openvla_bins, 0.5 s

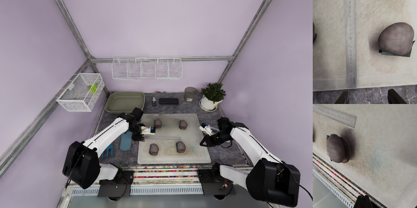R 301 267 674, -54 56 63, 82 18 54, 0. L -89 225 703, 32 62 71, -2 76 -65, 48. Camera 795, -1 -63 -77

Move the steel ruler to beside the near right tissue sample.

128 129 128 128 128 128 0 128 128 128 128 128 128 137
